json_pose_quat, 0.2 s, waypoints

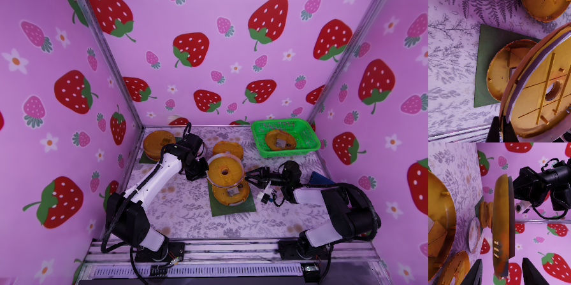R 270 -83 164, 16 99 -6, 3 6 100, 41. L 274 115 173, 12 -40 -91, 27 -87 42, 4. Camera -118 77 874, 64 -1 -77, -1 -100 0
{"right": {"position": [0.270, -0.083, 0.164], "rotation": [0.050, 0.064, 0.727, 0.682], "gripper": 0.041}, "left": {"position": [0.274, 0.115, 0.173], "rotation": [0.212, 0.966, 0.148, 0.030], "gripper": 0.004}}

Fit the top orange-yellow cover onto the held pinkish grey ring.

{"right": {"position": [0.280, -0.072, 0.168], "rotation": [0.062, 0.072, 0.727, 0.680], "gripper": 0.042}, "left": {"position": [0.273, 0.113, 0.175], "rotation": [0.220, 0.968, 0.114, 0.021], "gripper": 0.000}}
